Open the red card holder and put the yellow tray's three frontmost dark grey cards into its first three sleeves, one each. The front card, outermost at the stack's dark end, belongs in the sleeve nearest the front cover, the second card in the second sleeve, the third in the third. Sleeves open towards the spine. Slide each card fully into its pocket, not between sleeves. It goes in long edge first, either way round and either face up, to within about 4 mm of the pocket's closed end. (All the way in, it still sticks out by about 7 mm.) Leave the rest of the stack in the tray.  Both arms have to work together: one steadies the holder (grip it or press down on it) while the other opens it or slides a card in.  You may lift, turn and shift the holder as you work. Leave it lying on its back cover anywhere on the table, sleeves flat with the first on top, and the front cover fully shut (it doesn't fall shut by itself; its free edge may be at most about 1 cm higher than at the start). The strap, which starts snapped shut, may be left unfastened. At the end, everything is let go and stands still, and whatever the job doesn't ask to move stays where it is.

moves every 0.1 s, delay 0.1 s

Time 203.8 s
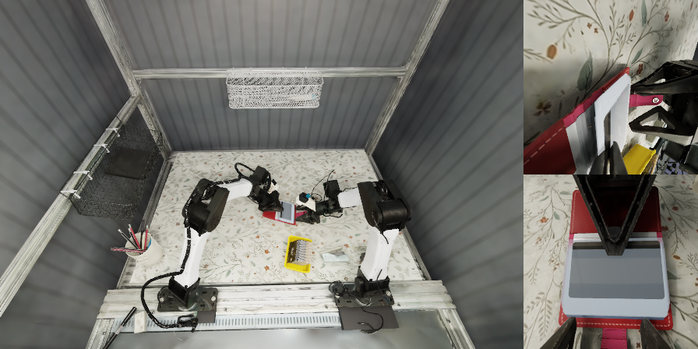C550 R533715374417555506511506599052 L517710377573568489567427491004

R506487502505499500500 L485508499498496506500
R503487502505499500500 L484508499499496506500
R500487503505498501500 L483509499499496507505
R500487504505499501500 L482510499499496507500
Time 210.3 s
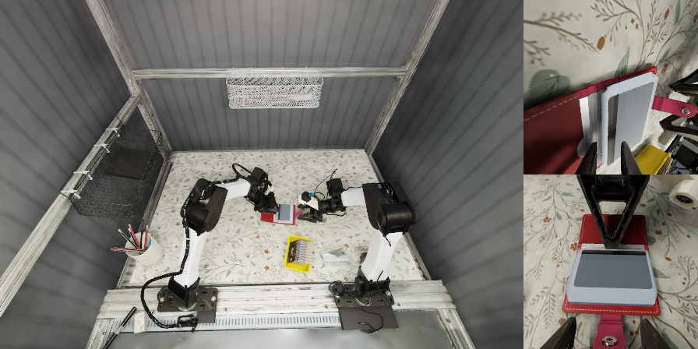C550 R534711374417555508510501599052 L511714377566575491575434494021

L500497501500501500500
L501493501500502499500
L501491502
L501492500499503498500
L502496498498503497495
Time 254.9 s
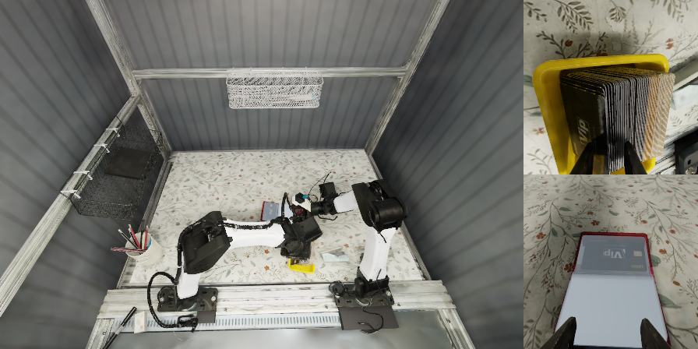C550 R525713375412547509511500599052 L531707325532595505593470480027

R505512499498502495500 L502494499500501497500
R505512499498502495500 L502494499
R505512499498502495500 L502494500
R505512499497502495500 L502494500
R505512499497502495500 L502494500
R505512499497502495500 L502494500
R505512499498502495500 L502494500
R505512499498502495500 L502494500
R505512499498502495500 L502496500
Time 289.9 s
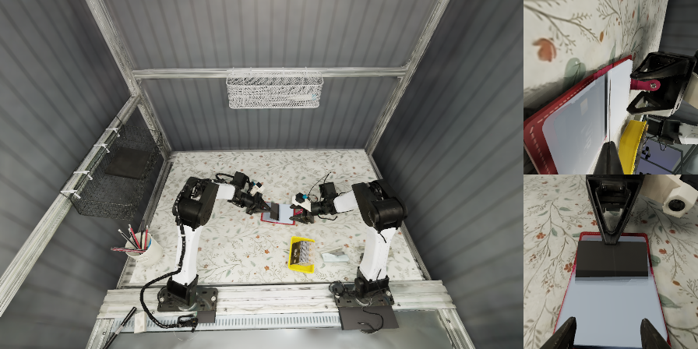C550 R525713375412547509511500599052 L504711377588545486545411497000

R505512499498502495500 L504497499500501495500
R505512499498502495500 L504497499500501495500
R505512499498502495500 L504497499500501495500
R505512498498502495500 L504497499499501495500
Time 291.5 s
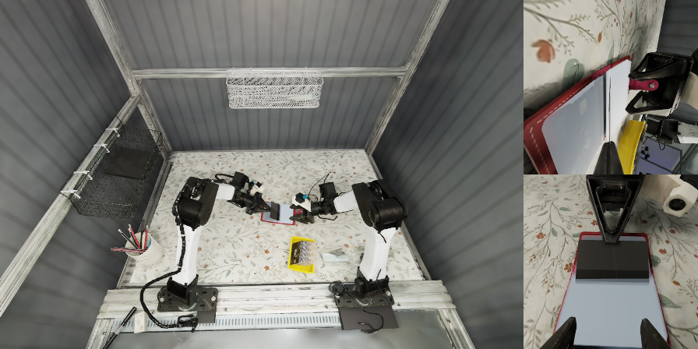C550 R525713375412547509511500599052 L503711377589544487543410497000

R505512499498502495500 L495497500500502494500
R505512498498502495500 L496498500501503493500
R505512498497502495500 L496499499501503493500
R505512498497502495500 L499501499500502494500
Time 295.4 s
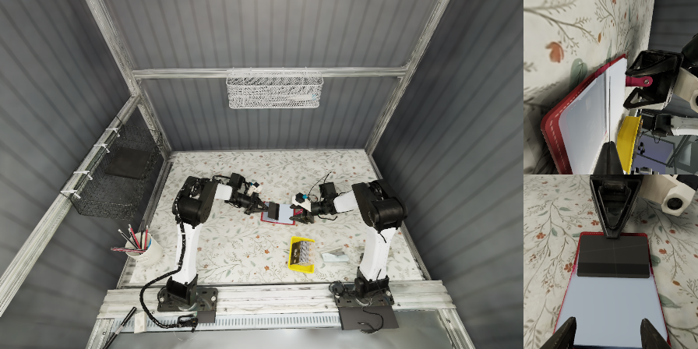C550 R525713375412547509511500599052 L501711378592537485537407497000

R505512498497502495500 L505498499498502498500
R505512499498502495500 L505498499
R505512499498502495500 L505498499
R505512499498502495500 L505498498
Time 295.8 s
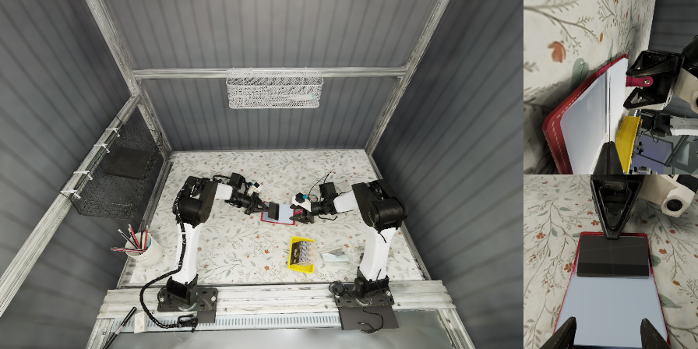C550 R525713375412547509511500599052 L501711378591537485538407498000

R505512499498502495500 L505498498
R505512498497502495500 L505498498
R505512498497502495500 L504498499
R505512498497502495500 L504498499
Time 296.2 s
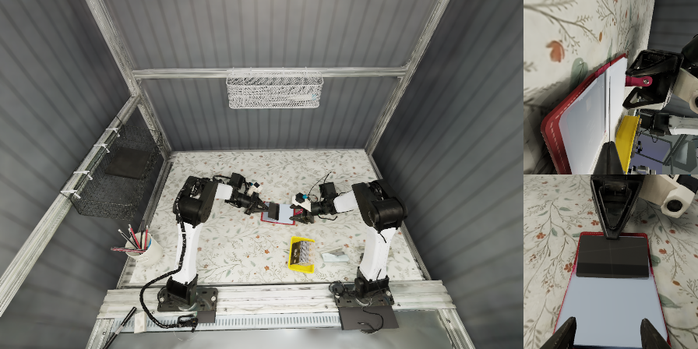C550 R525713375412547509511500599052 L502711378592536484537407498000

R505512499498502495500 L504499499
R505512499498502495500 L504499498
R505512499498502495500 L504499498
R505512499498502495500 L504499499
R505512499498502495500 L504499499
R505512498497502495500 L504499499
R505512498497502495500 L504499499
R505512498497502495500 L504499499
R505512499498502495500 L503499498
R505512499498502495500 L502499499
R505512499498502495500
R505512498498502495500
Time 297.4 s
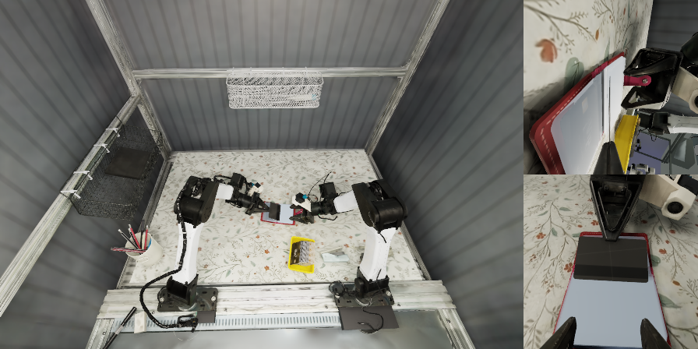C550 R525713375412547509511500599052 L503711377592536483536407498000

R505512498497502495500
R505512498497502495500
R505512498497502495500 L501499500502500500500
R505512499498502495500
R505512499498502495500 L501499501
R505512499498502495500
R505512498498502495500
R505512498497502495500
R505512498497502495500
R505512498497502495500
R505512499498502495500
R505512499498502495500
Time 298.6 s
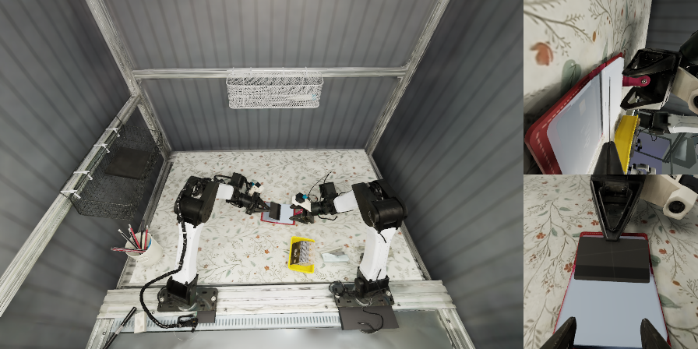C550 R525713375412547509511500599052 L503711378592535483535407497000

R505512499498502495500
R505512499498502495500
R505512498497502495500 L499501499501499500500
R505512498497502495500
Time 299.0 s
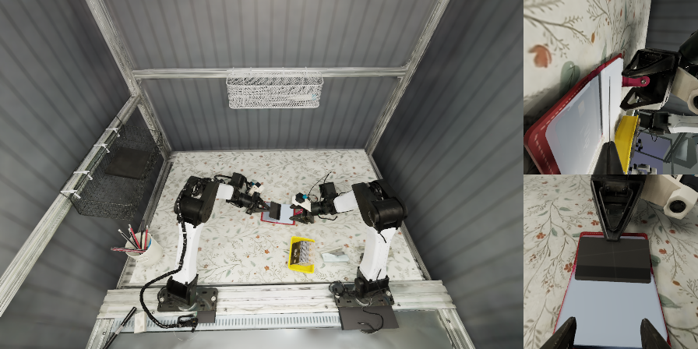C550 R525713375412547509511500599052 L503711378592535484535406496000

R505512498498502495500 L500501499
R505512499498502495500 L501499500
R505512499498502495500
R505512498497502495500
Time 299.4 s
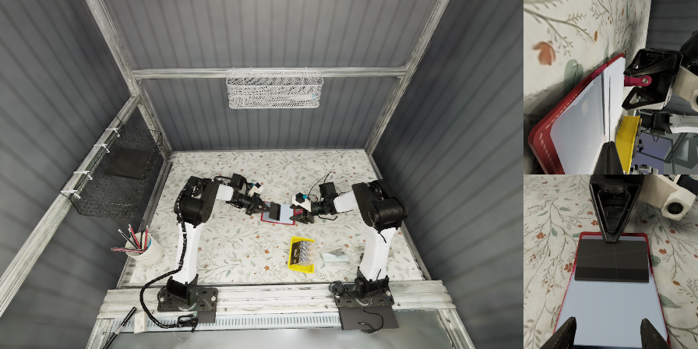C550 R525713375412547509511500599052 L503712377592535484535406496000

R505512498497502495500
R505512498497502495500
R505512499498502495500
R505511499498502495500
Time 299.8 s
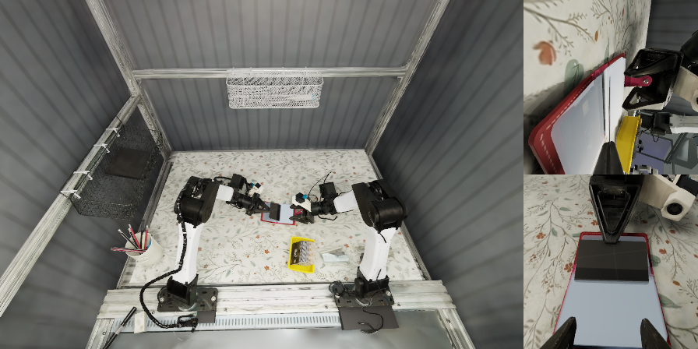C550 R525713375412547509511500599052 L503712377592535484535406496000

R505512499498502495500 L500498501
R505512498498502495500 L499498501
R505512498498502495500 L499497502
R505512498497502495500 L499498502
R505512498497502495500 L499498502
R505512498497502495500 L499498502
R505512499498502495500 L499497502
R505512499498502495500 L499498502
R505512499498502495500 L499498502
R505512498498502495500 L499498502
R505512498497502495500 L499497502
R505512498497502495500 L499497502
R505512498497502495500 L499497502
R505512499498502495500 L499498502
R505512499498502495500 L499498502
R505512499498502495500 L499498501
R505512498498502495500 L499498501
R505512498497502495500 L499498502
R505512498497502495500 L499498502
R505512498497502495500 L498497502
R505512499498502495500 L496497502
R505512499498502495500 L495497502
R505512499498502495500 L494497502
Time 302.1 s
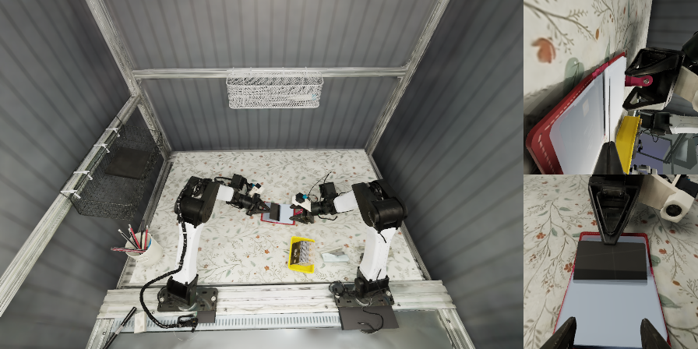C550 R525713375412547509511500599052 L503712377592535484535406497000

R505512498498502495500 L495496502
R505512498497502495500 L496495502502499500500
R505512498497502495500 L496495502
R505512498497502495500 L496495502
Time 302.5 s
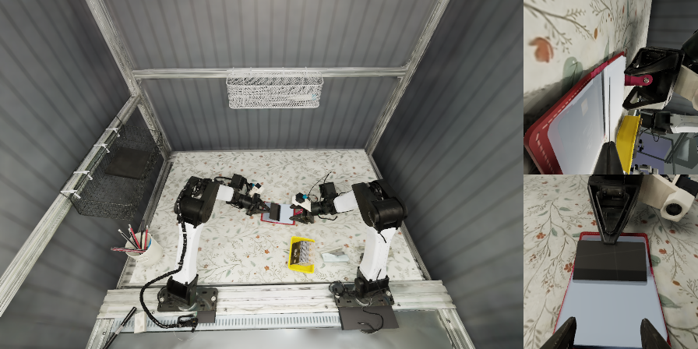C550 R525713375412547509511500599052 L503712377592536484535407495000

R505512499498502495500 L497496502
R505512499498502495500 L498496502
R505512499498502495500 L499496502
R505512498498502495500 L499496502
R505512498497502495500 L499496502
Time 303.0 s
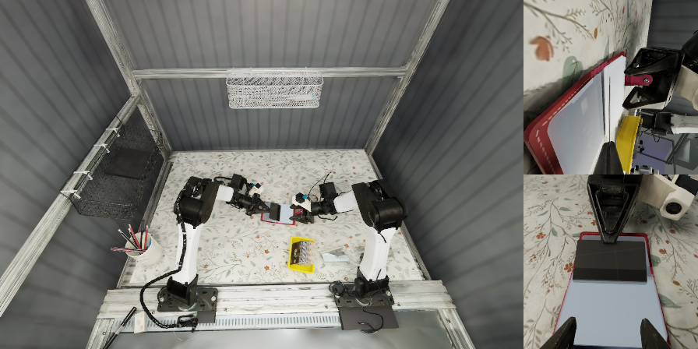C550 R525713375412547509511500599052 L503712377592536484536407496000

R505512498497502495500 L499496502
R505512498497502495500 L498495503
R505512499498502495500 L498495503
R505512499498502495500 L498496503
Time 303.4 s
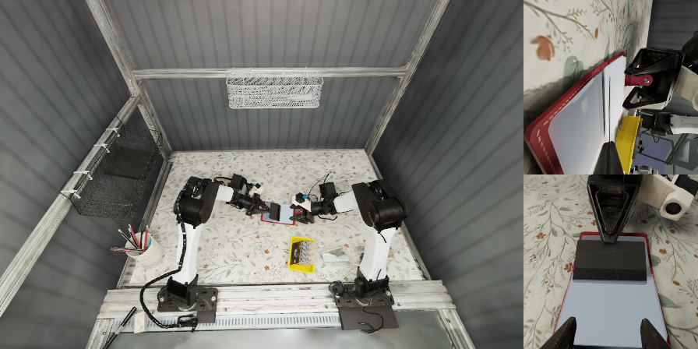C550 R525713375412547509511500599052 L503712377592536485536407496000

R505512499498502495500 L498496503
R505512498498502495500 L498495503
R505512498497502495500 L498496503
R505512498497502495500 L499496503
R505512498497502495500 L499495503
R505512499498502495500 L498496503
R505512499498502495500 L498496503
R505512499498502495500 L498495503
R505512498498502495500 L499496502
R505512498497502495500 L498496503
R505512498497502495500 L498496503
R505512498497502495500 L498495503
R505512499498502495500 L499496502
R505512499498502495500 L498496503
R505512499498502495500 L498495503
R505512498498502495500 L498496503
R505512498497502495500 L499495502
R505512498497502495500 L498496503
R505512498497502495500 L498496503
R505512499498502495500 L498496503
R505512499498502495500 L495495503
R505512499498502495500 L492496503
R505512498498502495500 L490495503
R505512498497502495500 L488495504
R505512498497502495500 L490494503
R505512498497502495500 L493491504
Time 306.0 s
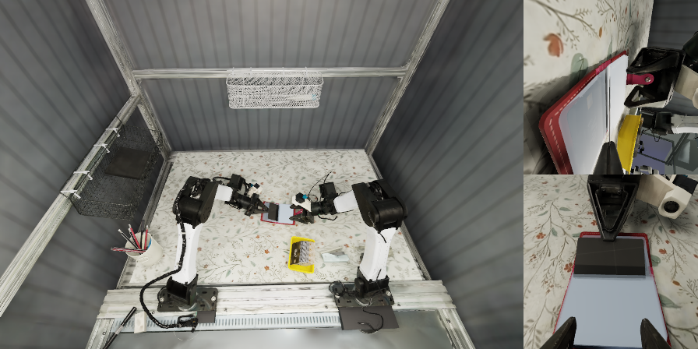C550 R525713375412547509511500599052 L501712377592537485537407497000

R505512499498502495500 L496489504
R505512499498502495500 L497488504
R505512499498502495500 L499489505
R505512498497502495500 L500491505
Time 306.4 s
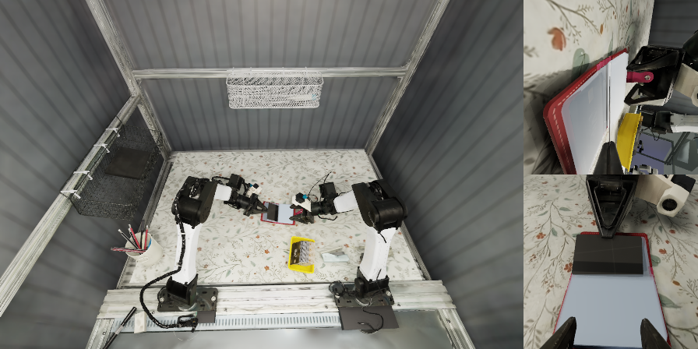C550 R525713375412547509511500599052 L501711376592537485537407496000

R505512498497502495500 L502494504
R505512498498502495500 L503495504
R505512499498502495500 L504496504
R505512499498502495500 L504498504
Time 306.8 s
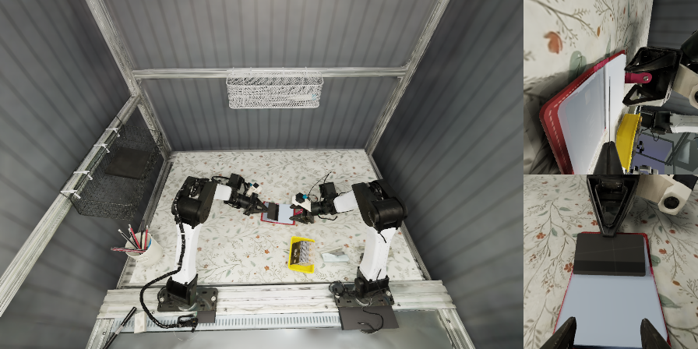C550 R525713375412547509511500599052 L501711377592536485536407496000

R505512498497502495500 L503498503
R505512498497502495500 L502499502
R505512498497502495500
R505512499498502495500
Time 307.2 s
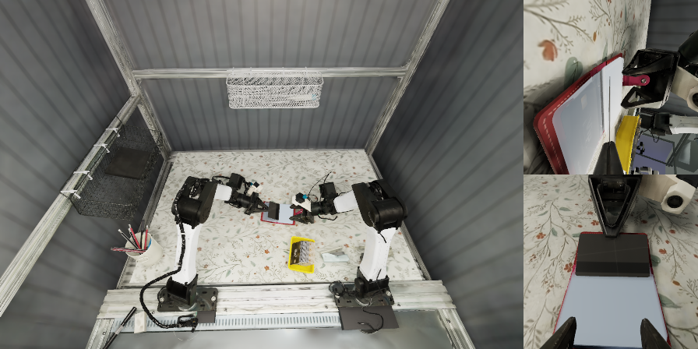C550 R525713375412547509511500599052 L501710378592536486536407495000

R505512499498502495500
R505512499498502495500
R505512498498502495500
R505512498497502495500
R505512498497502495500 L502499500
R505512498497502495500 L503499500
R505512499498502495500 L505500500
R505512499498502495500 L505500499
R505512499498502495500 L505500499
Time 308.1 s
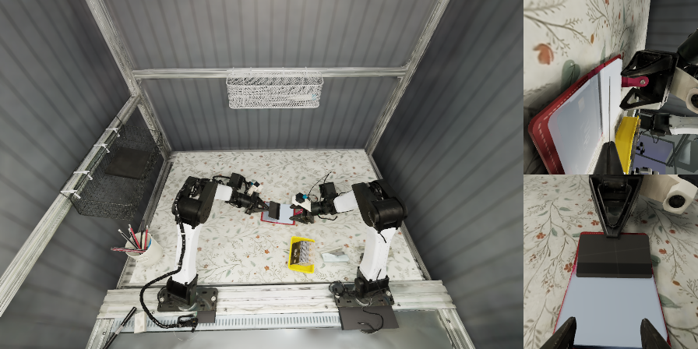C550 R525713375412547509511500599052 L502710378592536486535407495000

R505512498497502495500 L505501499
R505512498498502495500 L503501499
R505512499498502495500 L502502499
R505512499498502495500 L500502499
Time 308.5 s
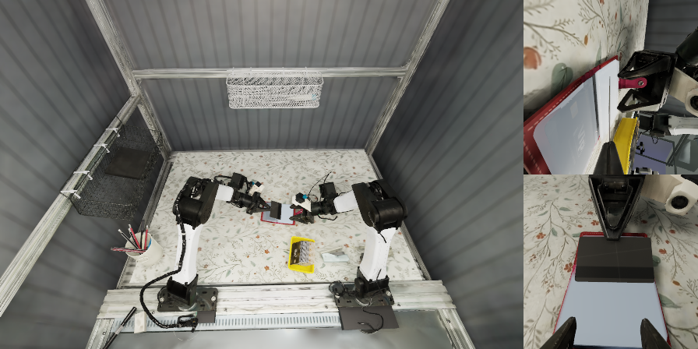C550 R525713375412547509511500599052 L504710378592535486535406495000

R505512498497502495500 L500502499
R505512498497502495500 L500502499
R505512498497502495500 L500502499
R505512499498502495500 L500502499
R505512499498502495500 L500502498
R505512499498502495500 L500502498
R505512498498502495500 L500502499
R505512498497502495500 L500503498
R505512498497502495500 L500502498
R505512498497502495500 L500503498
R505512499498502495500 L500503498
R505512499498502495500 L500503498
R505512499498502495500 L500503498
R505512498498502495500 L499503498
R505512498497502495500 L499503498
R505512498497502495500 L499503498
R505512498497502495500 L499502498
R505512499498502495500 L499502499
R505512499498502495500 L499502499
R505512499498502495500 L499502499
R505512498498502495500 L500502499
R505512498497502495500 L500502499
R505512498497502495500 L499502499
R505512498497502495500 L499503499
R505512499498502495500 L499504499
R505512499498502495500 L499504499500501501500
R505512499498502495500 L499505499
R505512498498502495500 L499505499
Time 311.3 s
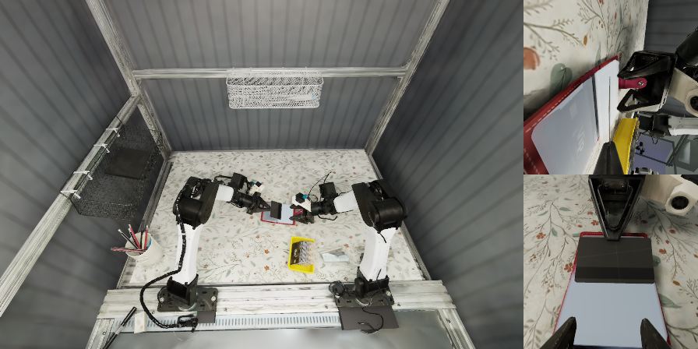C550 R525713375412547509511500599052 L504710378592535486535406495000

R505512498497502495500 L499505499
R505512498497502495500 L499504499
R505512498497502495500 L499504499
R505512499498502495500 L499505499
R505512499498502495500 L499505500
R505512499498502495500 L499504500
R505512498498502495500 L499504500
R505512498498502495500 L499505500
R505512498497502495500 L499504500
R505512498497502495500 L499504500
R505512498497502495500 L499504500
R505512498498502495500 L499504500
R505512499498502495500 L499504500
